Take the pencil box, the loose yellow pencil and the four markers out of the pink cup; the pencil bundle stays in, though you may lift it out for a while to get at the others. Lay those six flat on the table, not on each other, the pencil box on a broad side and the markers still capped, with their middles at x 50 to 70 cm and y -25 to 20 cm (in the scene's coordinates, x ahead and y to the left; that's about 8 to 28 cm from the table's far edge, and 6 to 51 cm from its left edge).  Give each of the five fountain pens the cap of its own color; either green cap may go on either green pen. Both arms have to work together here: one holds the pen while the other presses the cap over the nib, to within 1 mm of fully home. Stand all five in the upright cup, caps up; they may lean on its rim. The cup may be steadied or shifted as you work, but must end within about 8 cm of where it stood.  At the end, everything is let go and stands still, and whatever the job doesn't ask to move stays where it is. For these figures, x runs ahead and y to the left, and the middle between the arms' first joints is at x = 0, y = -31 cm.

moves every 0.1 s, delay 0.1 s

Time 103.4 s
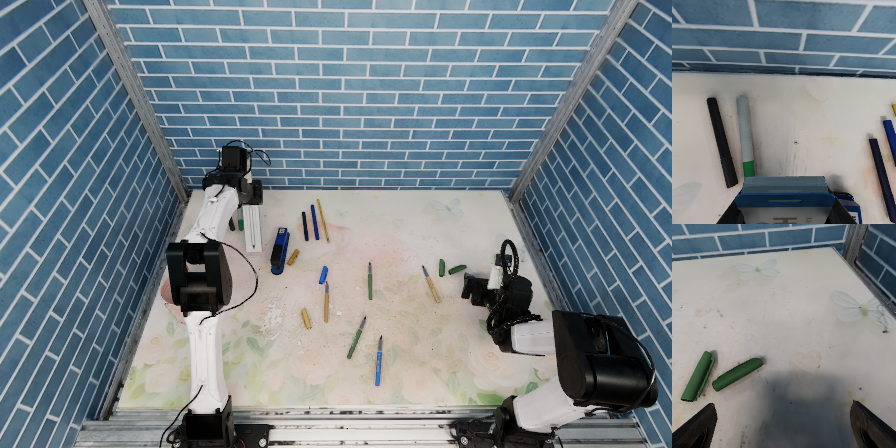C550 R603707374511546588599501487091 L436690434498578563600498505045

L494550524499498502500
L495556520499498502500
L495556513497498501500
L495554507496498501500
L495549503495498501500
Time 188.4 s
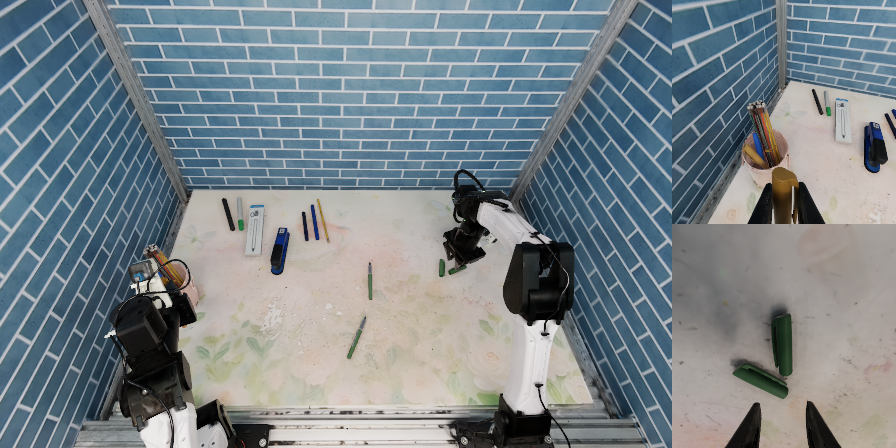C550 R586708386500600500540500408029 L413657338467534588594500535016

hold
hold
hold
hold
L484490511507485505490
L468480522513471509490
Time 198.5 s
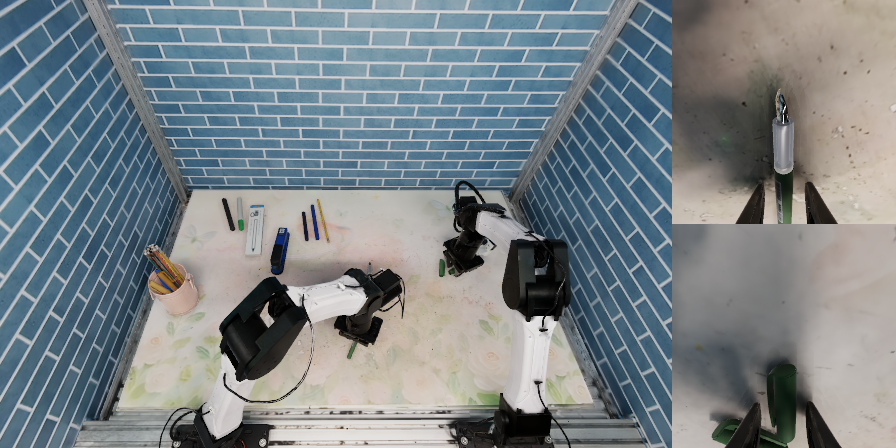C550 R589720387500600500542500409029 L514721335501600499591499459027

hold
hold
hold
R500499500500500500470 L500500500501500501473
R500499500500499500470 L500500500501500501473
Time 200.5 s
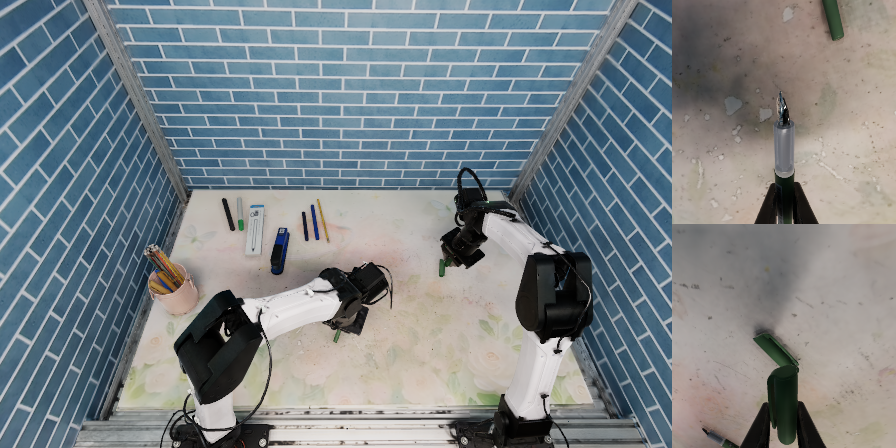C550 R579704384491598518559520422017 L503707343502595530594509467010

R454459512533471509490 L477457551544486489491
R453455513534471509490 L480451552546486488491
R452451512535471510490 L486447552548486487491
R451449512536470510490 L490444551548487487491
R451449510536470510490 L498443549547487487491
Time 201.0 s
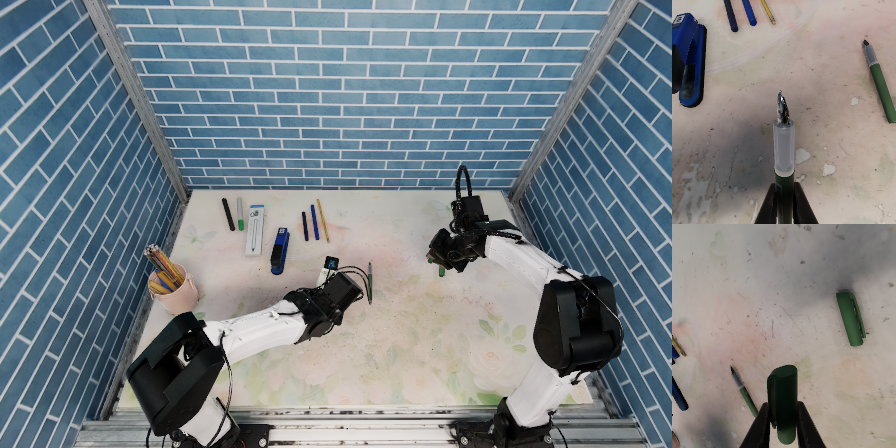C550 R564695383471587540577546455017 L492700356500572569598514486010

R451448508537470510490 L503440546547487486491
R450448506537470511490 L511438544547487485491
R450446505537470511490 L515441541546487485491
R450444504537470511490 L518451536542488489491
R451442502538469511490 L518455531539490491491
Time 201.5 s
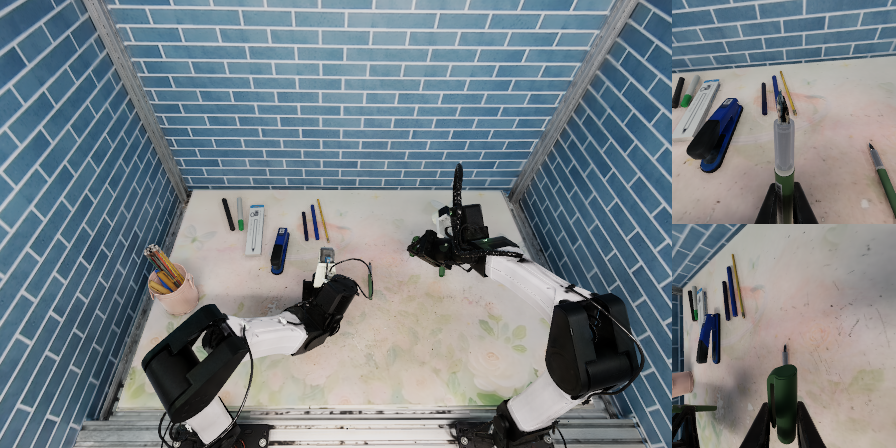C550 R549686382447568551578562499017 L493690371494533594600508504010

R451442499538469511490 L515459523532492493491
R451442496538469512490 L512459518526494493491
R451443494538469512490 L509456512520496492491
R452446492538468512490 L506461507515498492491
R452452491537468512490 L504471503510499493491
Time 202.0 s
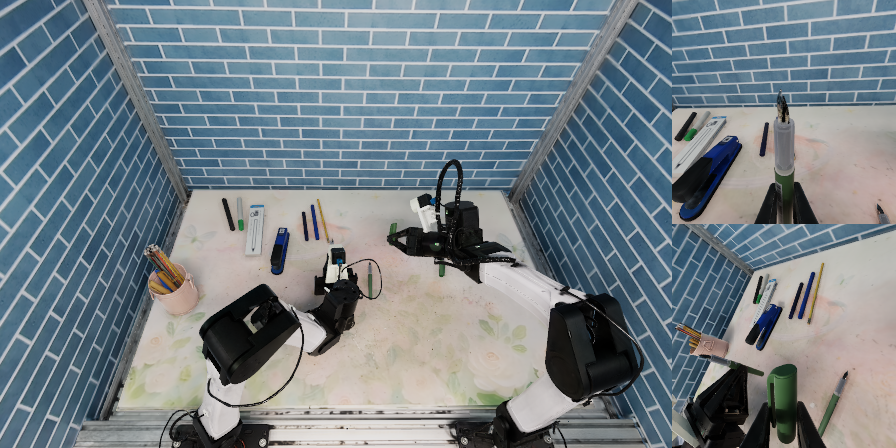C550 R533673382423543547563563546017 L497686379486507599599506513010

R452457491536468511490 L504478502507500495491
R453457490536468511490 L505482502506500495491
R454451490537469512490 L506484502505500496491
R455448489538469513490 L505486502505501496491
R456451487537469513490 L504492501503501498491
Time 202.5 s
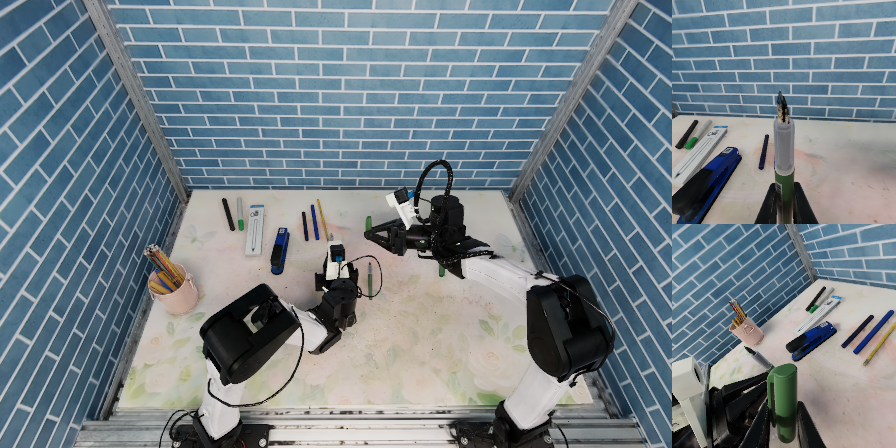C550 R518665380406521527534548581017 L497681379485501599599502515010

R458454486537469513490 L502497500
R460457485536470512490
R463465487534473511490 L502501500
R466472488531476510490 L501502500
R478489489522483508490
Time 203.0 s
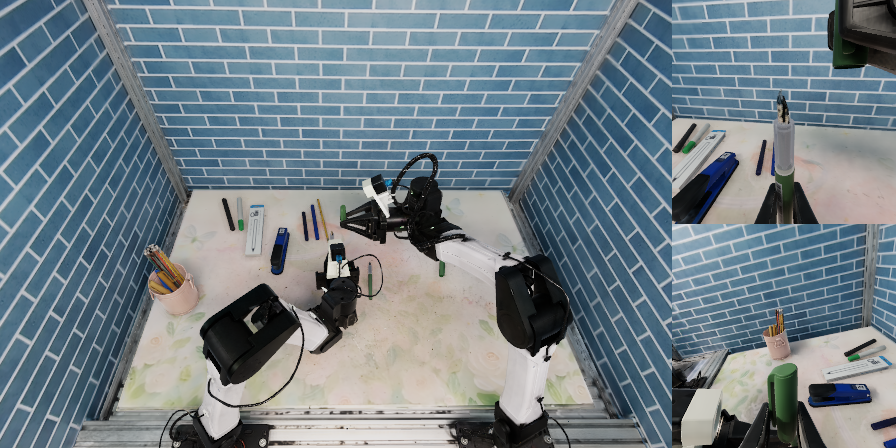C550 R502654380400504498498517599017 L498680379485499599599500515010

R488502490514490505490
R495502491509494503490
R497498493507496503490
R497497494506497503490
R497497495505498502490
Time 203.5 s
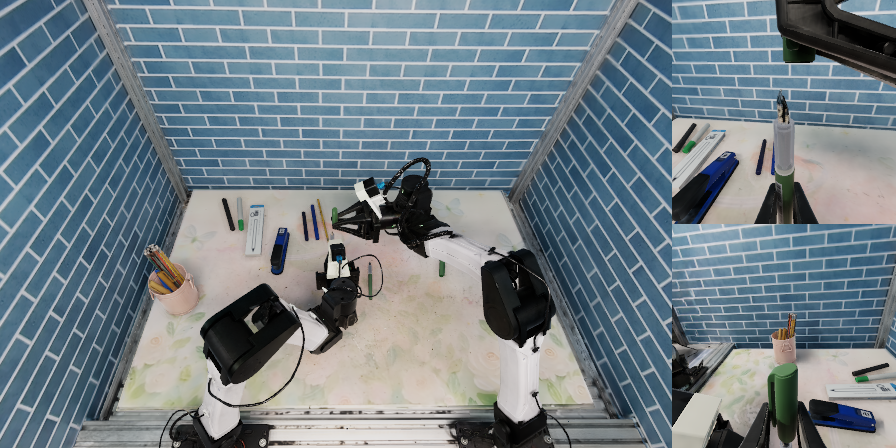C550 R498654378401501488488505599017 L498680379485499599599500515010

R497499495504498502490
R497499495503498501490
R497499496503498501490
R497499497
R498500498
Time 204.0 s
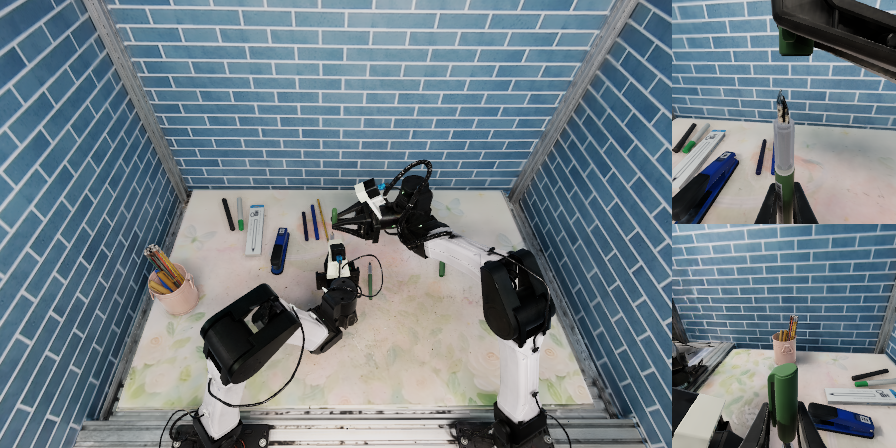C550 R498654377401500487487502599017 L498680379485499599599500515010

hold
hold
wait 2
R499503501 L501500501
R499506503 L502500501
R499508503 L502500501
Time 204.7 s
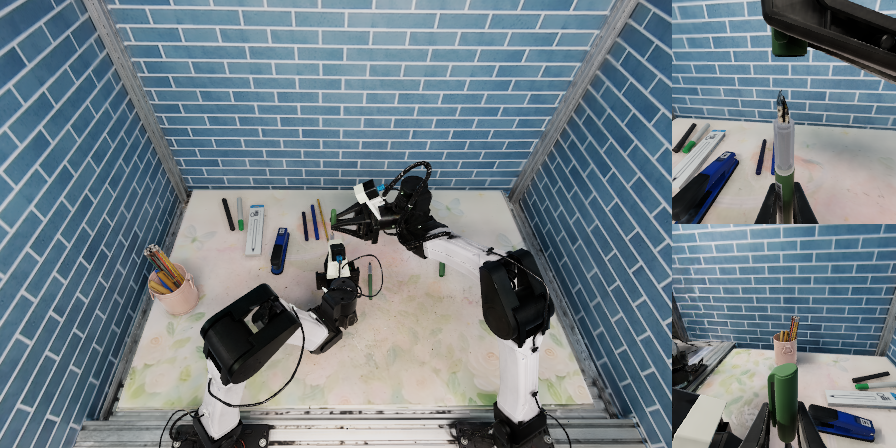C550 R498654377401500486486500599017 L498680379485500599599500515010

R499507502
R500506501
R500506500
R500507500
R500509500
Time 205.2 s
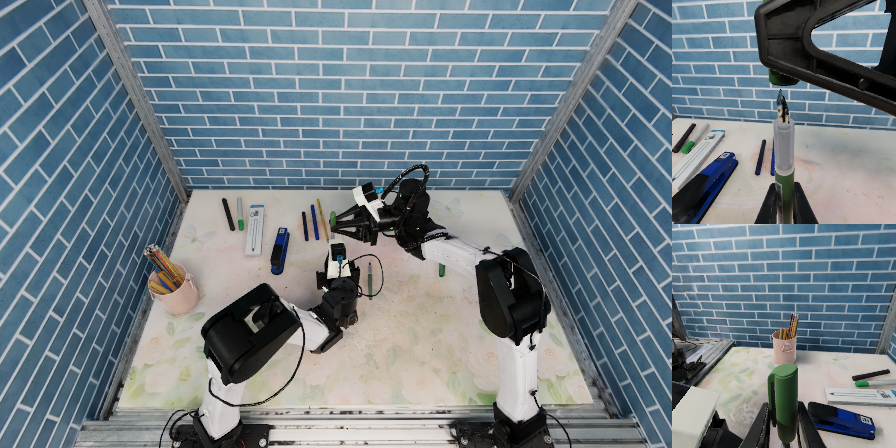C550 R497657378401500486486500599017 L498680380485499599599500515010

R500509500
R500509500
R500506501
R500504500
R500502500
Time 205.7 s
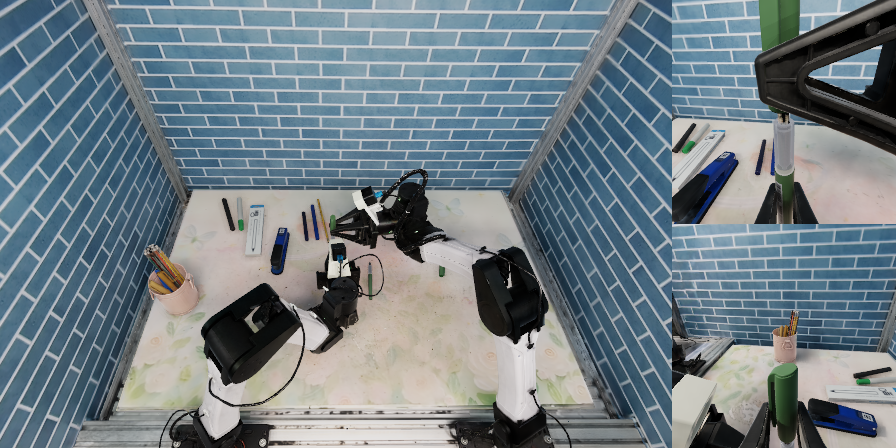C550 R497660377401500486486500599017 L498680380485500599599500515010

hold
hold
hold
R500514501
R500527501
R500534501496500499490
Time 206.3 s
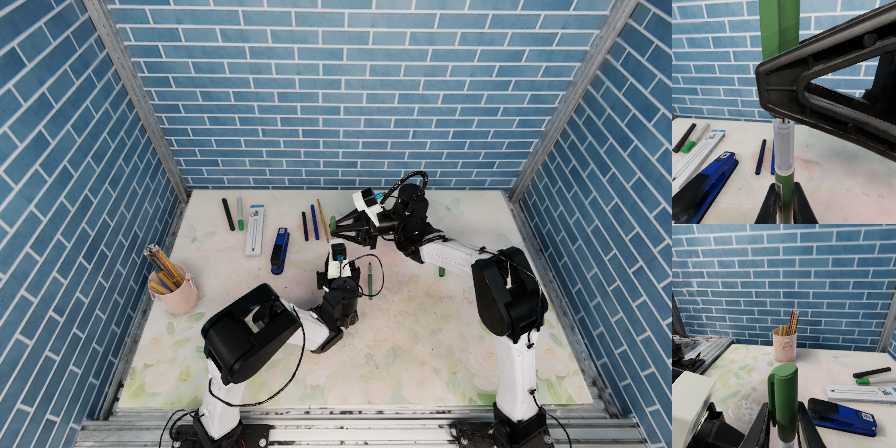C550 R497661377401500486486500599017 L498680380485500599599500515010

R500533500493500497490
R500526499490500496490
R501524499487500494490
R501522499487500495490 L500498501
R501527498485500494490 L500497501
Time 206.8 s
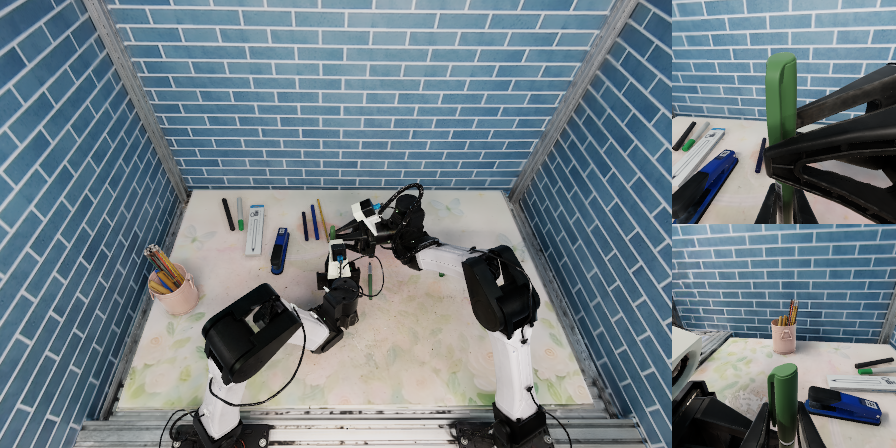C550 R497669378401501486486500599017 L498681380485500599599500515010

R501531498483500493490 L500497501
R501534497481499492490 L500496500
R501534497481499492490 L500495500
R501535497481499492490 L500495500
R501538497479499491490 L500495500
R501541497478499491490 L500495500
R501543496477499490490 L500495500
R501546496476499489490 L500495500
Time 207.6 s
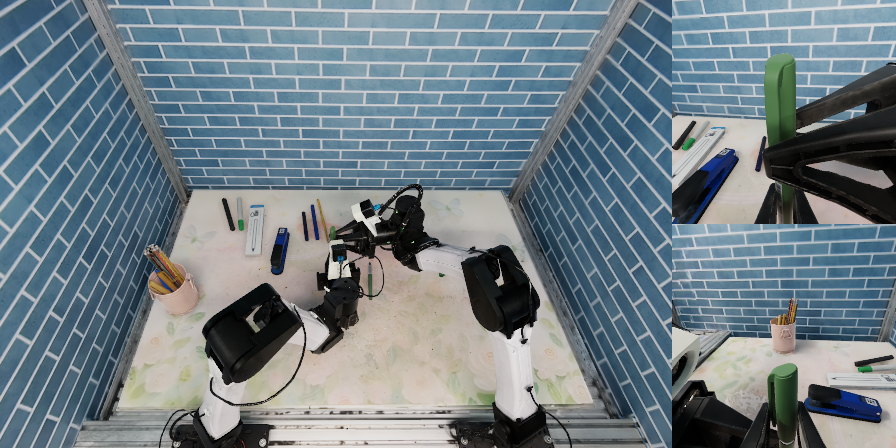C550 R497670378401501487487501599017 L498681380485501599599501515010

R501545496476499490490 L500495500
R501543496476499490490 L500495500
R501543496476499490490 L500495500
R501543496476499490490 L500495500
R501543496476499490490 L500495500
R501543496476499490490 L500495500
R501543496476499490490 L500495500
R501543496476499490490 L500496500
R500516498489499496490 L500496500501500498525
R500489500502499502490 L500496500501500498525
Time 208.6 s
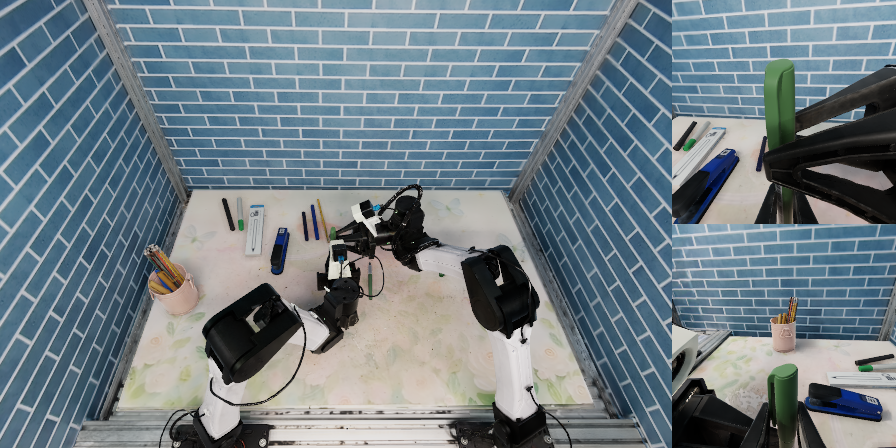C550 R497671378401501487487502599017 L498681380485501599599502515013

R500491500 L503495481499500498518
R498489498503499502490 L507496462497501498500
R498493498 L502491462483500502500
R498495498 L493490472469498506500
R498495498 L489479494465496501500
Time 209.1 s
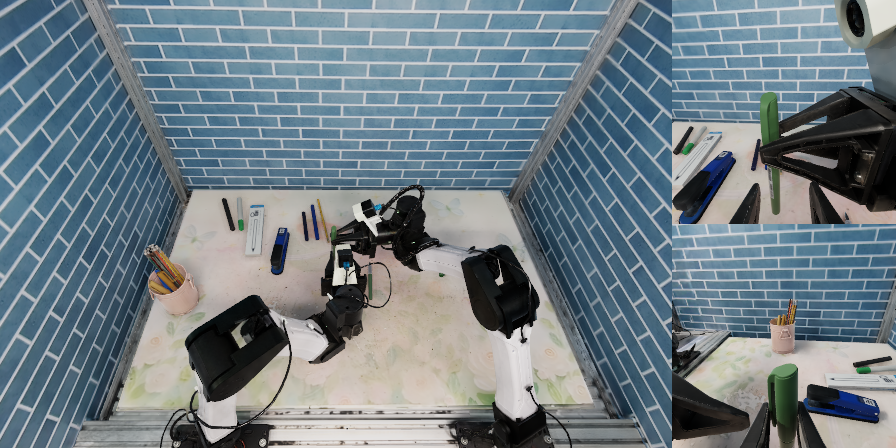C550 R498670378401500487487500599017 L503671371491501600600499509033

R499495500 L489482506462496498500
R500495500 L484505523463496503500
R500495500 L476514536468495505500
R500494500 L473517529474494505500
R500494501 L476531514479494506500
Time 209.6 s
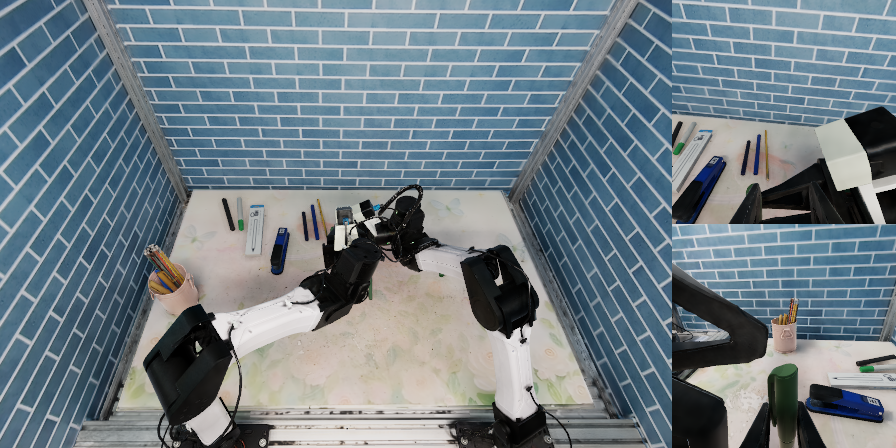C550 R497670377401501486486502599017 L503653380492518598599491509033

R500494500 L488552495480497509500
R500495500 L495554490482498510500
R501497500 L493546492486497508500
R501497500 L492541494488496507500
R501497500 L492536495490496507500
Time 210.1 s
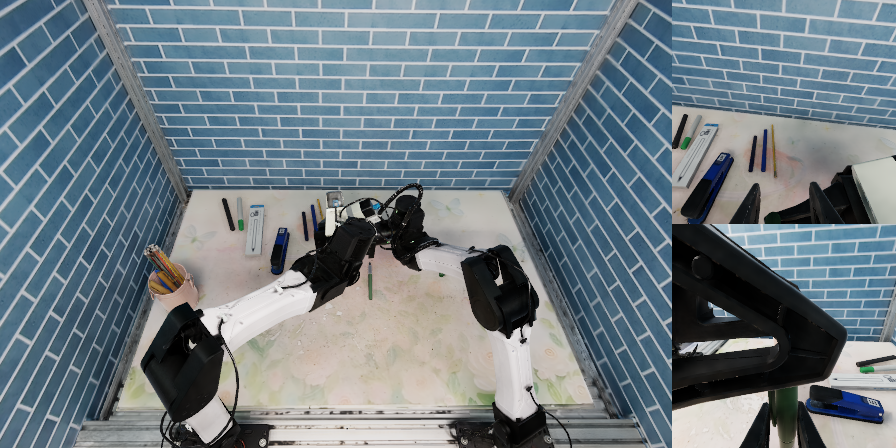C550 R497670378401501486486502599017 L500655382492527596599493511033

R500497500 L493530495492496507500
R501497500 L493521495494497506500
R501497500 L494510496497498504500
R501497500 L494503498499498502500
R500497500 L496499500
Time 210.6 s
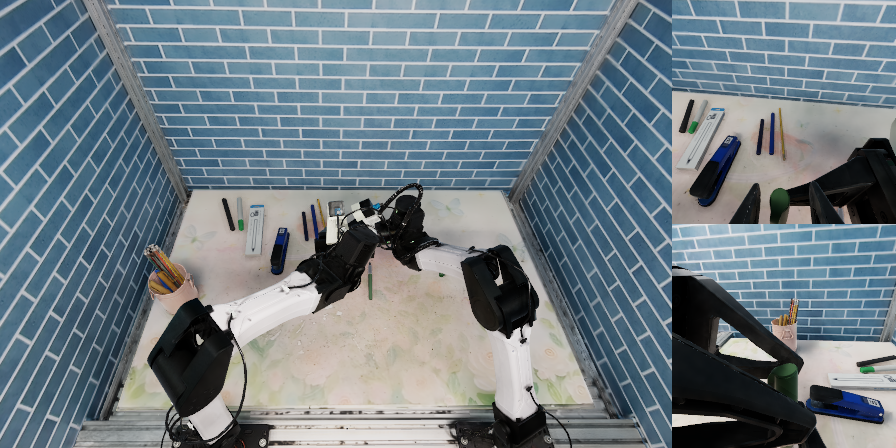C550 R497670378401501486486502599017 L498663381488535593599499513033

R500497500 L497499500
R500497500 L499499500
R500497500
R500497500
R500498500
R501497500
R500498500
R500498500
R500498500
R500498500
R500498500
R500498500
R500498500
R500498500 L500498500500500500467
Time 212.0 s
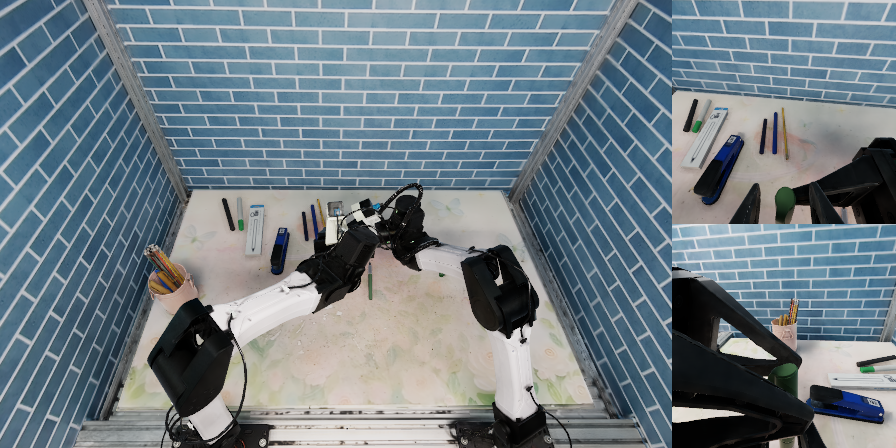C550 R497670378401501486486502599017 L498663381486535593599500515033

R500498500 L500499500500500500467
L500499500500500500487
L500499500500500500489
L500499500500500500489
L500499500500500500489
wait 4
R501500500500500500514
R501500500500500500514
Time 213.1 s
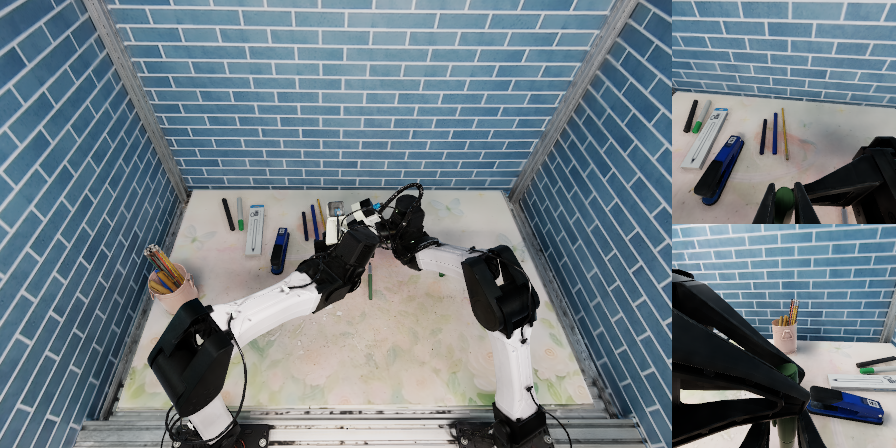C550 R497669378401500486486501599017 L498663381487534593599500514012

R501500500500500500512
hold
R518503503 L481497497
R535504506498502499500 L462495494
R546514506490507493500 L444495489499496500490
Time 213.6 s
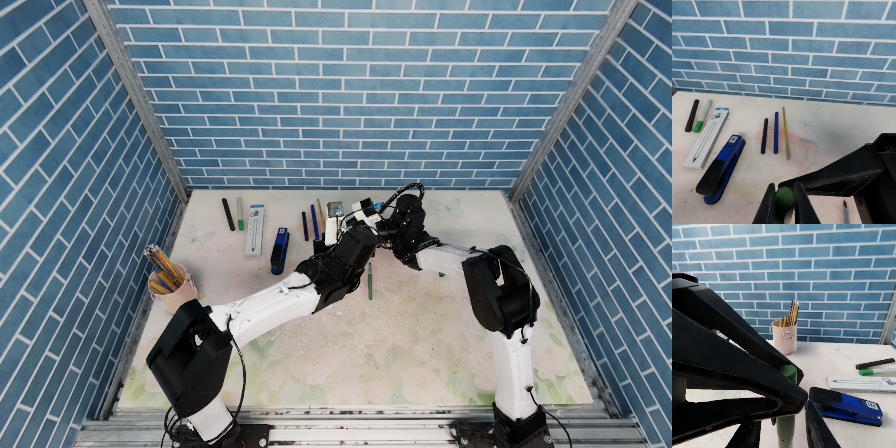C550 R499668378401500486486500599029 L496664380486535593599501515012

R550527505481513487500 L437490488499491499490
R545537502475519482500 L439491485498486500490
R542546501472523478500 L438499480495482501490
R539552500470525476500 L435504478494479501490
R539555500470525476500 L433504477494477500490
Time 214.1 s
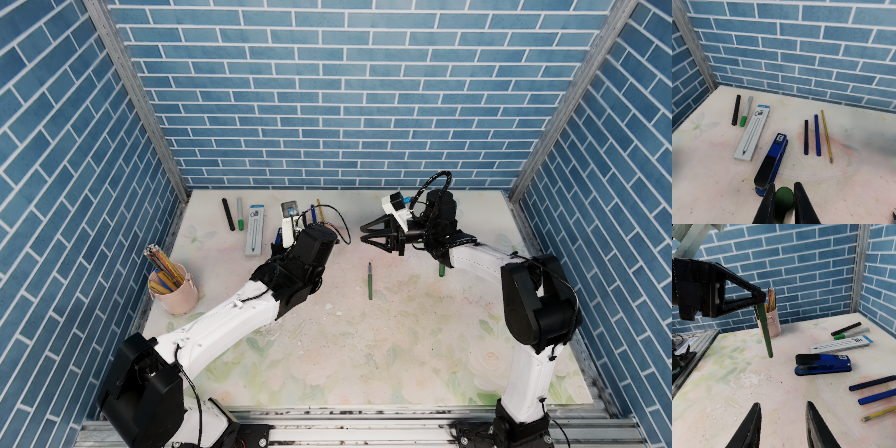C550 R517668381401512506507515599029 L471659375472537589595500530012

R541556499470525476500 L432502477495476500490
R542556497470525476500 L433500477496475499490
R542555495470525476500 L435498477497475499490
R542553493470525477500 L436495477498475498490
R543552492469525477500 L440490479500476498490
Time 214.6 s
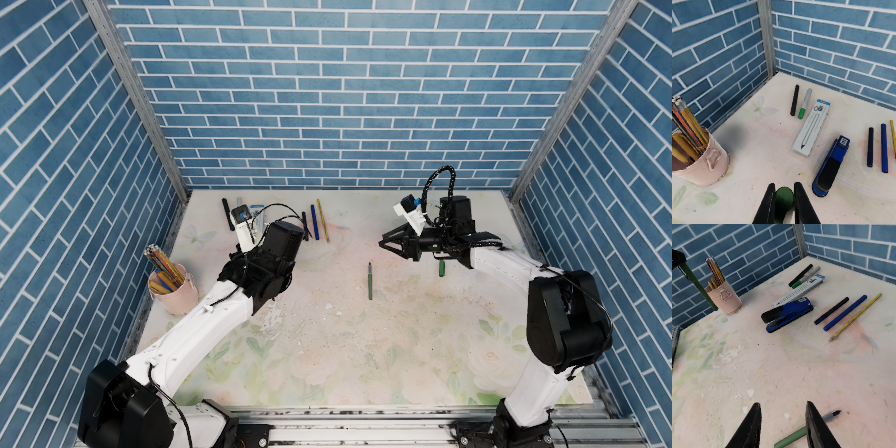C550 R531678382413540528543533584029 L445660367448543574582502557012

R544551490469525477500 L443487481501478498490
R545549490469526478500 L457488485501483499490
R545543491470526478500 L468491489501487499490
R545538491471526479500 L484493494501493500490
R545535491472526479500 L491494496502496500490
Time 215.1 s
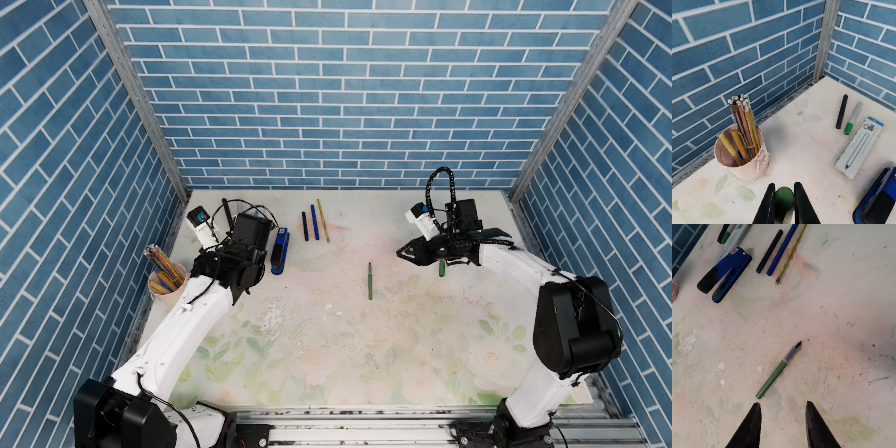C550 R545689382436568535573539556029 L427658362433546559567501575012

R546538489471526479500 L496494498502497500490
R546542487470526478500 L496494498502498500490
R546547486468526478500 L496494499502498501490
R547551483466526478500 L496494499502498501490
R547550481466526478500 L497494499
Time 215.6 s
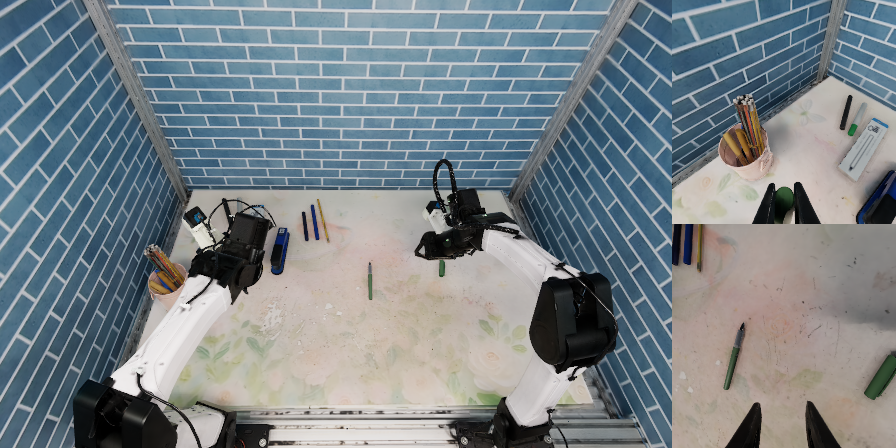C550 R559693384464587533593530522029 L426658361432546558565501576012

R547547480467527478500 L497494499
R544543482469526480500 L498496499
R541541483471525481500 L499498499
R534536483475520485500
R526532481478515488500
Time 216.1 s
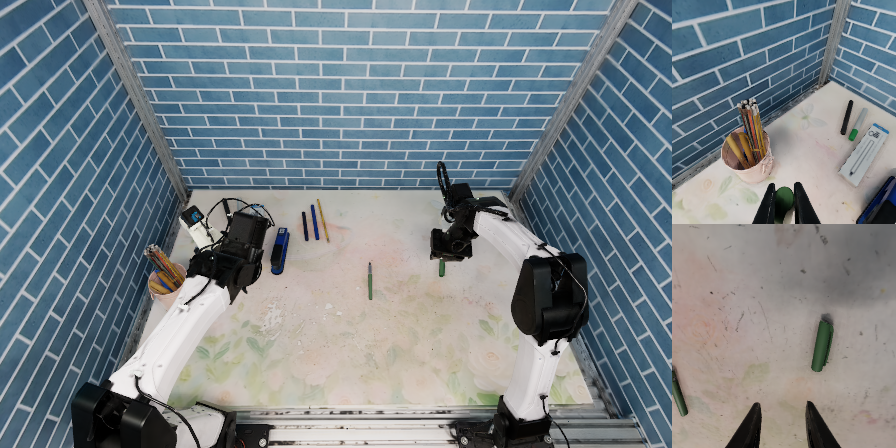C550 R572701385490598516598512487029 L425656361431544558564500577012

R518527479482510491500
R512523481485506494500
R509522482487503495500
R508522483488502496500
R508523484488502496500
